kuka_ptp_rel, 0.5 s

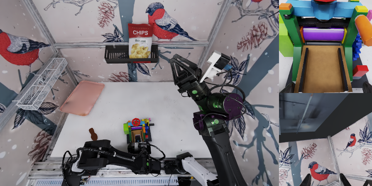R joints 14 54 81 16 -27 40, 196 -172 655, 51 62 60, 85 -47 -24, 33. L joints -92 122 78 -56 -62 -104, 136 -49 76, 89 5 -46, 8 -100 4, 91. Camera -127 -58 881, 64 0 -77, -1 -100 -1

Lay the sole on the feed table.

L: PTP_REL {A1 -2.01, A2 -2.31, A3 19.60, A4 -16.10, A5 1.44, A6 -3.18}
L: GRIP(85.7)
